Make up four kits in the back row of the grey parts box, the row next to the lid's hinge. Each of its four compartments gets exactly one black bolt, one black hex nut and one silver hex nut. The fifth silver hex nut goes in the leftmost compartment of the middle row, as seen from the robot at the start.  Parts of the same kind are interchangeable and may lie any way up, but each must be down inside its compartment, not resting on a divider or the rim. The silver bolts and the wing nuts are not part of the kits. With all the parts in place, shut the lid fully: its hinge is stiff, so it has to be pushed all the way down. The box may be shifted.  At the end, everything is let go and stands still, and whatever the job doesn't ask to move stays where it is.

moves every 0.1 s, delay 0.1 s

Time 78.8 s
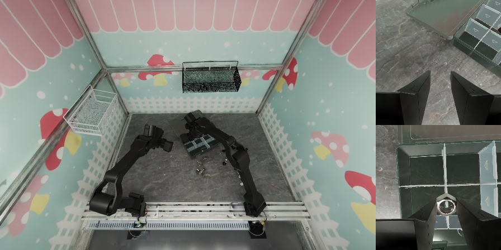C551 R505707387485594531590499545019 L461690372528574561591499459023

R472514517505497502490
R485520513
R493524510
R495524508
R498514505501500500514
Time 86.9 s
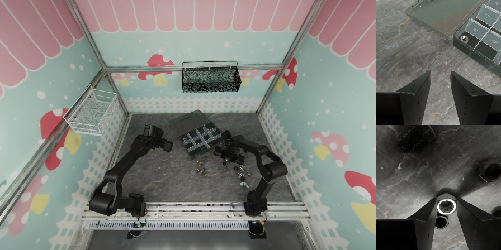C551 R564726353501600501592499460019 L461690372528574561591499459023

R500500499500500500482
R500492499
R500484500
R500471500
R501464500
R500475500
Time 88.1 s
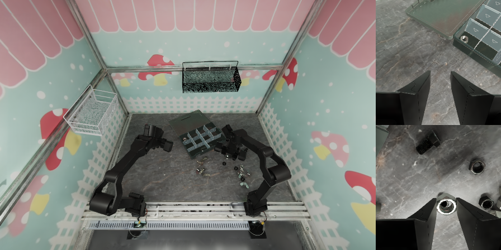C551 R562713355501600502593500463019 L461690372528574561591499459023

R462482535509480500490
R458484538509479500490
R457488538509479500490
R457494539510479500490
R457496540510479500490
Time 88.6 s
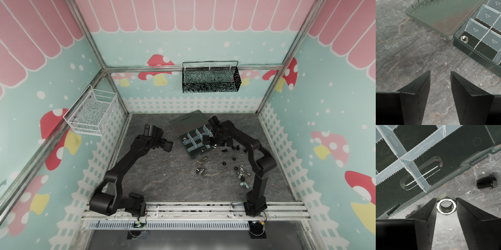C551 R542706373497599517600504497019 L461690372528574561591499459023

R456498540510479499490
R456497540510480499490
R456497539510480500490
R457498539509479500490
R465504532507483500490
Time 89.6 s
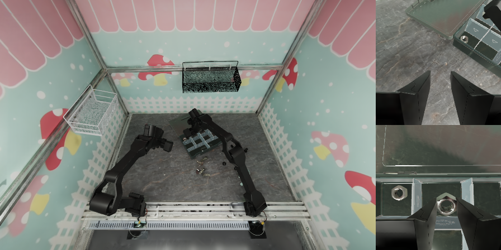C551 R510714403484593534588498548019 L461690372528574561591499459023

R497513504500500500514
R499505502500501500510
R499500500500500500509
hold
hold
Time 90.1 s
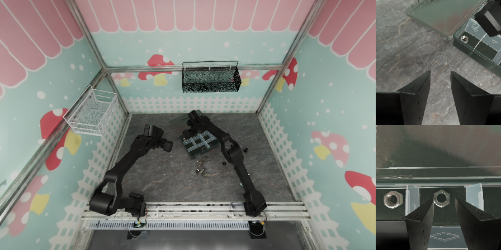C551 R510718405483593534588498547026 L461690372528574561591499459023

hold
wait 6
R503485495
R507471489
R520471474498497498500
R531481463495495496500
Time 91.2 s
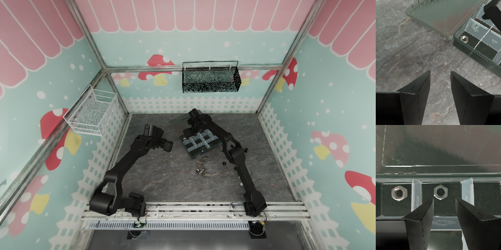C551 R512711401484593534588498548026 L461690372528574561591499459023

R541495454493493494500
R544500451492491494500
R547504450492490493500
R547504450492491493500
R546506449492491493500
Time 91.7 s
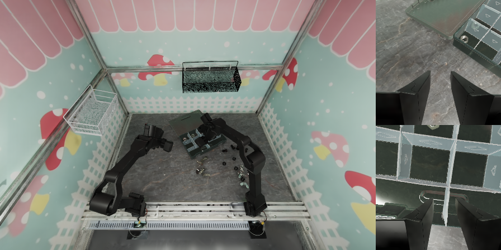C551 R533708378489597520580497560026 L461690372528574561591499459023

R545508450492491493500
R545514451492491493500
R544518452492491493500
R535517462494493495500
R527513472495494496500
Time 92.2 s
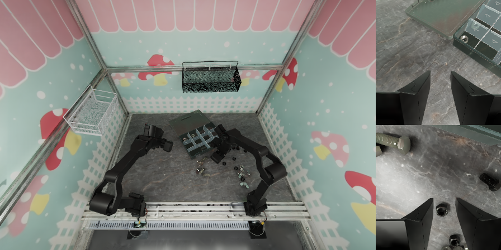C551 R555713354498600505569498572026 L461690372528574561591499459023

R513506486498497498500
R505502495
R500500499
hold
hold
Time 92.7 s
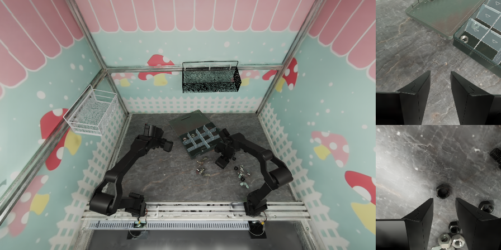C551 R560715348501600502566498575026 L461690372528574561591499459023

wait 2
R500510501500499500500
R500519501500497500500
R501521501
R501517500
R500515501
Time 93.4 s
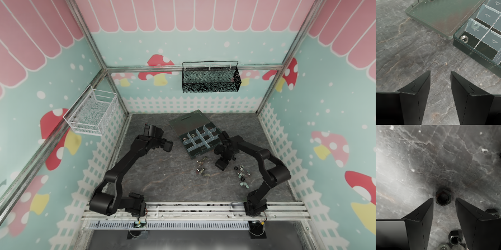C551 R560721349500600502565498576026 L461690372528574561591499459023

R500514500
R500508500500500500473
R500503500500500500473
R500501500499500500483
R500500500499500500484
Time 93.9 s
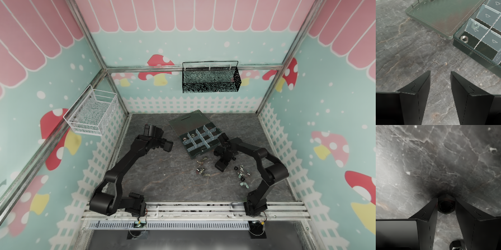C551 R560726349500600502565498576017 L461690372528574561591499459023

R500500500500500500484
R501493499
R501485499
R500472500
R500463499
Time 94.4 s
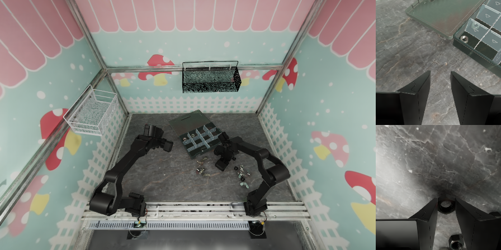C551 R560722348500600502565498576017 L461690372528574561591499459023

R500475500
R500492500
hold
hold
hold
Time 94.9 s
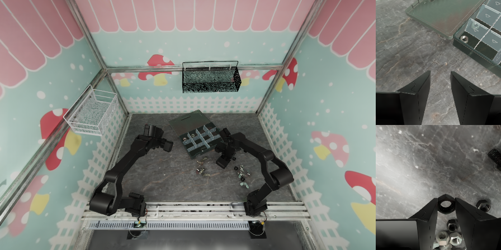C551 R560714348500600502565498576017 L461690372528574561591499459023

R488495508501502501490
R477490516503504503490
R461483526506506505490
R454481532507508506490
R448483535508508507490
R448487535508508507490
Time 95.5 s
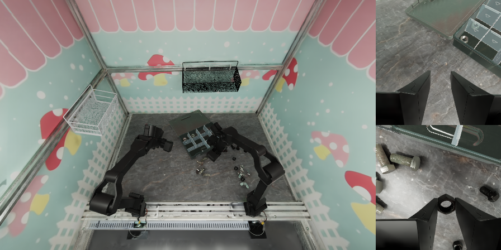C551 R544708360495599511571496570017 L461690372528574561591499459024

R447492536508508507490
R446495536508509507490
R446497536507509507490
R447497536507508507490
R448496536508508507490
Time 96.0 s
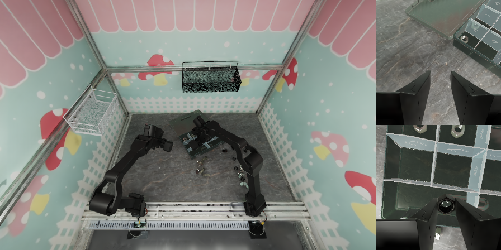C551 R517706378486596525582497558017 L461690372528574561591499459024

R448496535508508507490
R457502531506507506490
R466508524505506504490
R480516517502503502490
R488521512
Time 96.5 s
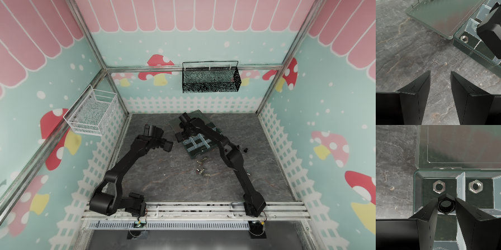C551 R496709393482591537588498548017 L461690372528574561591499459024

R493523509
R496523508
R497512505501500501514
R499505501500500500510
R499500500500500500509
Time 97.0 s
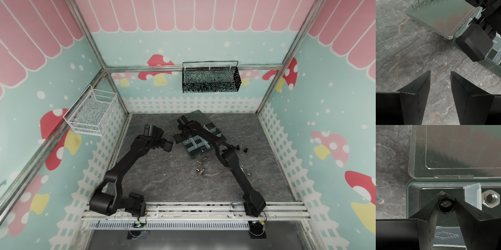C551 R494718396481591537588499547024 L461690372528574561591499459024

R499497500
hold
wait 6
R503487495
R506474490
R522474483498500499505
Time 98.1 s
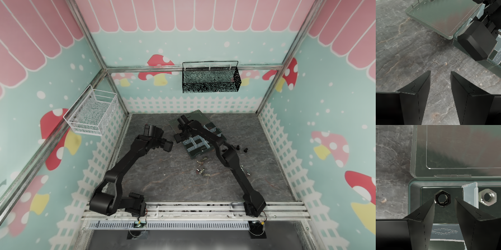C551 R494715395481591537588499547024 L461690372528574561591499459024

R537481479496500497505
R551494476494501496500
R556500476493500496500
R557504475492500496500
R558504475492500496500
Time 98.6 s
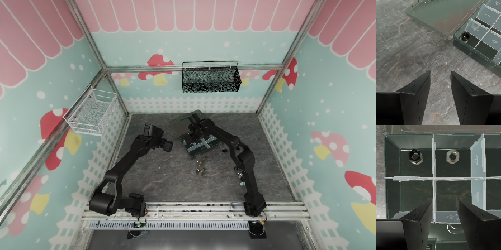C551 R516708384486595529588498547028 L461690372528574561591499459024

R558503475493501496500
R558503475493501496500
R558504475493500496500
R558505474492500495500
R558508475492500495500
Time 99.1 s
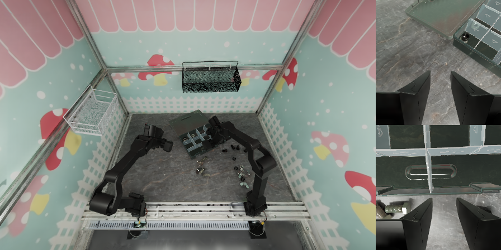C551 R545708372493598517589499546028 L461690372528574561591499459024

R558511475492501496500
R556514476493500496500
R555516476493501496500
R543513481494500496500
R533510486496500497500
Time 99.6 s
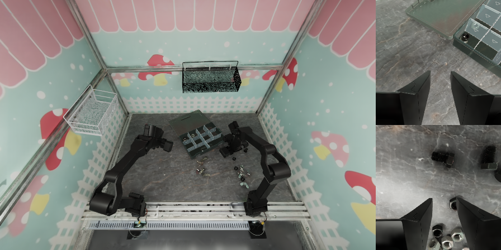C551 R573714360499600504589499545028 L461690372528574561591499459024

R516504493
R506502497
hold
hold
hold
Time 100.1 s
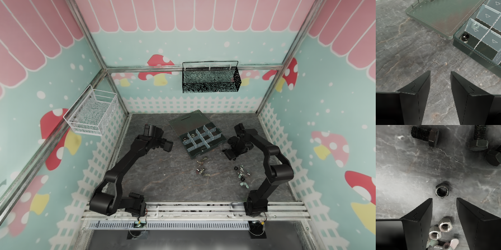C551 R579715357501600502589498546028 L461690372528574561591499459024

R499510500499501500500
R499519502
R499521502
R499517501
R500515500
R500514500
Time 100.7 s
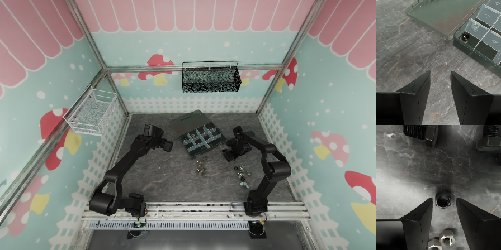C551 R579723358501600501589498545028 L461690372528574561591499459024

R500509500500501500471
R500503500500501500471
R500500500500500500483
R500500500500500500484
R500500499500500500483
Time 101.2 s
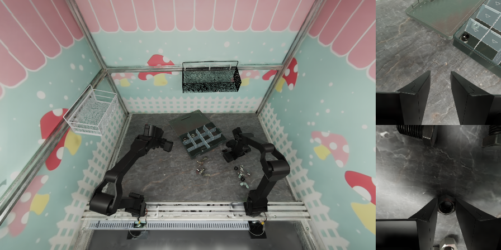C551 R579726358501600501590498544017 L461690372528574561591499459024

R500500500500500500484
R500493500
R500484500
R500471500
R500463499
R500475500
R500492500
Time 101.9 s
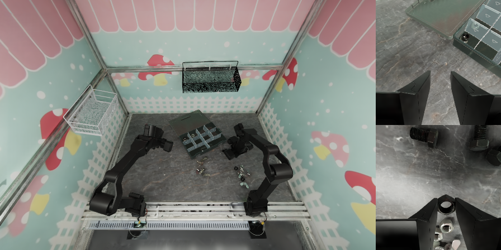C551 R579715357501600501590498544017 L461690372528574561591499459024

hold
hold
hold
R487495507502500501490
R474490516504499502490
R459484526506499504490
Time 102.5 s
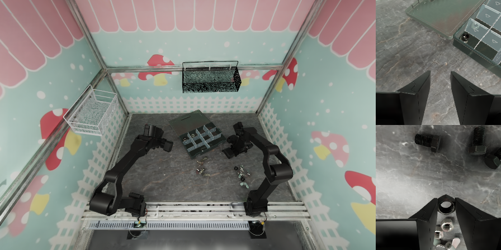C551 R576713359501600503590498544017 L461690372528574561591499459024

R451482531507499504490
R446484535508499504490
R445488536508500505490
R445493536508500505490
R444495536509499505490
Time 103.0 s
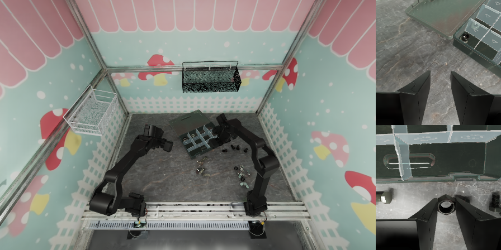C551 R551706376494599515589499545017 L461690372528574561591499459024

R444497535508499504490
R445496536508499504490
R445497536508499504490
R446497535508499504490
R456503529506500504490
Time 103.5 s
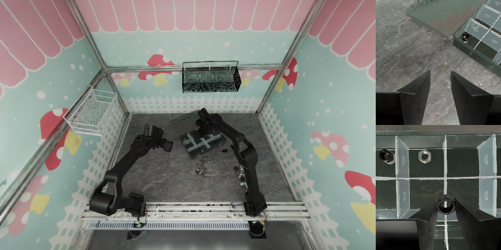C551 R522706394486595529588499547017 L461690372528574561591499459024

R467509524505500503490
R482518517
R489523512
R494524509
R495523509
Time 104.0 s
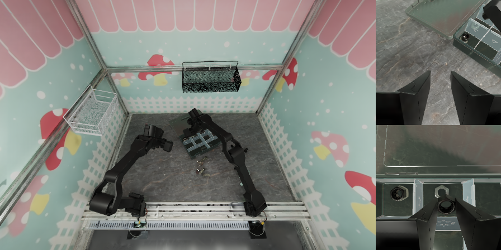C551 R510714403483593533588499548017 L461690372528574561591499459024

R497512505501500500514
R499504502500500500510
R500499500500500500509
R500499501500500500495
hold
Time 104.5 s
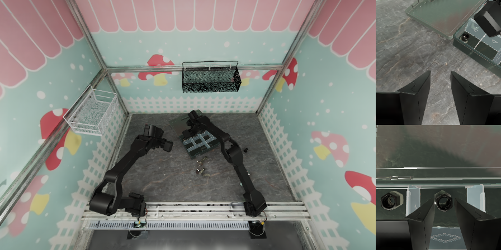C551 R509719405483593533588499548024 L461690372528574561591499459024

hold
hold
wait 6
R502487495
R505473490
R518470479499500499505
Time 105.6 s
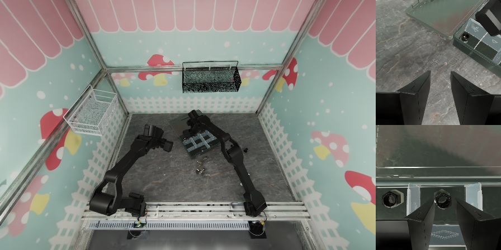C551 R510716404483593533588499548024 L461690372528574561591499459024

R528477470497500498505
R539491462494500497500
R545499460494500497500
R547504458494500496500
R547504458493500496500
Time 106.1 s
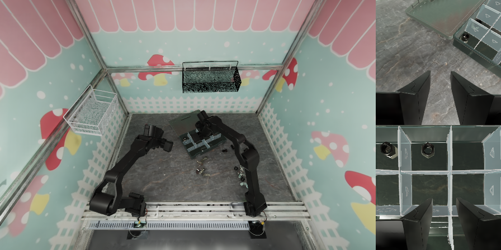C551 R527708387488596527588498547028 L461690372528574561591499459024

R547503457493500496500
R547504457493500496500
R547506457494500496500
R546508457494500497500
R546511457493500496500
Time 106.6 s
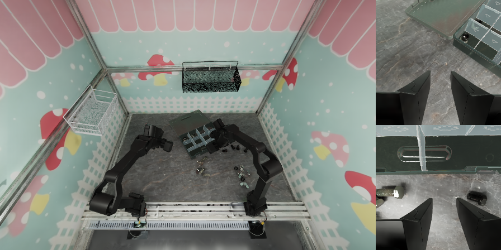C551 R551709365494599516588498547028 L461690372528574561591499459024

R547512459493500496500
R546512459493499496500
R545513459493500496500
R536510467495500497500
R527507475496500498500
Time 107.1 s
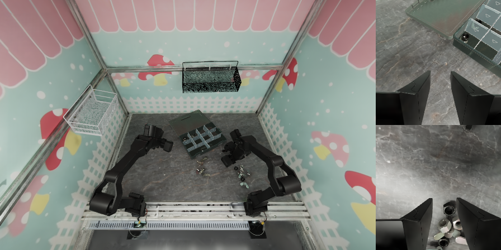C551 R573714345499600504588499547028 L461690372528574561591499459024

R513503488
R505501496
hold
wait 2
R500509501501499500500
R500519500500498499500
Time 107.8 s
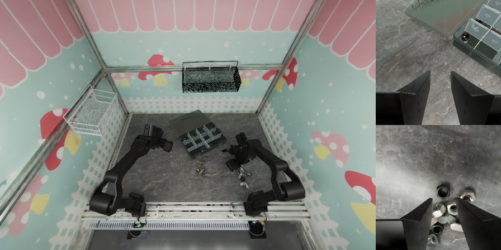C551 R578716340500600501588499548028 L461690372528574561591499459024

R501521500
R501517501
R500515500
R500514500
R500509500500500500471
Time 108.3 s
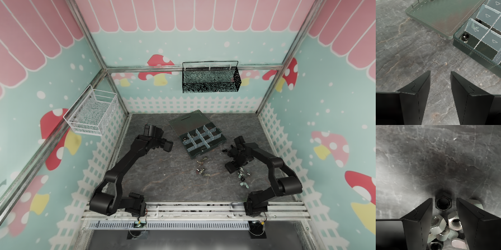C551 R578724340501600501587498549028 L461690372528574561591499459024

R500504499500500500471
R500501498500500500482
R500501499500500500484
R501501499499500500484
R500501499499500500484
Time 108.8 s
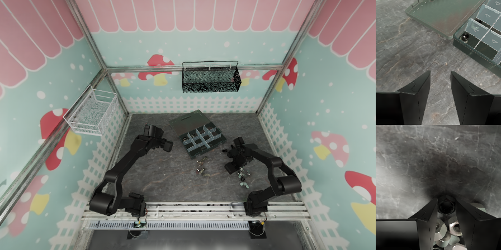C551 R578726341501600502587498549017 L461690372528574561591499459024

R501492500
R500484499
R500471500
R500463499
R500475501
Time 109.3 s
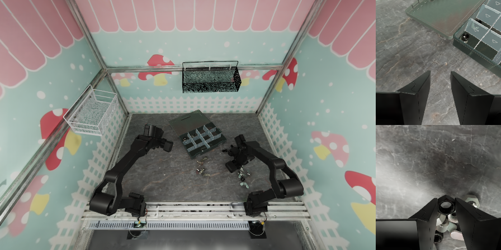C551 R578718340501600501587499549017 L461690372528574561591499459024

R500492501
hold
hold
hold
R490496513502500501490
R480491527505500502490
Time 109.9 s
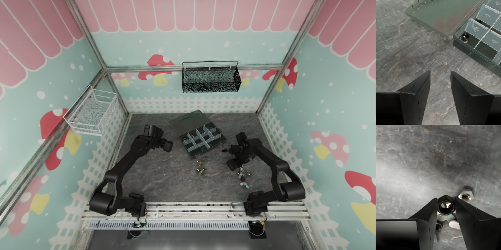C551 R578714341501600501587499549017 L461690372528574561591499459024

R469487542507500504490
R463485551507500505490
R459485555508501505490
R459485555508501505490
R459489555508501504490
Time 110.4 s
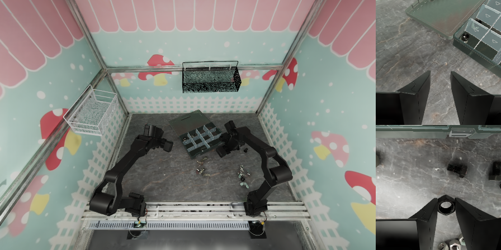C551 R561708364495599513587498549017 L461690372528574561591499459024

R459492556508501504490
R459495556508500505490
R460496556507500505490
R460496555507500505490
R459496555508501504490
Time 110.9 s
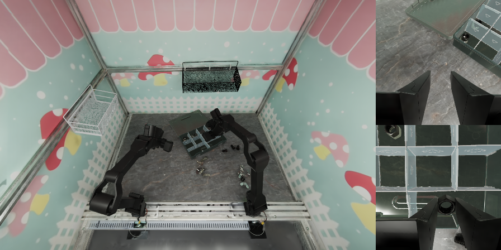C551 R541706392488596526588498548017 L461690372528574561591499459024

R465503546507501504490
R473508538505500503490
R484517525
R490522515
R494525510
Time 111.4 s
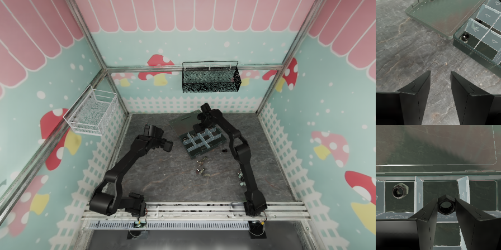C551 R527711411483593534588498548017 L461690372528574561591499459024

R496525509
R498514505501500501514
R499505502500500501510
R500499501500501500509
R500498501500501500495
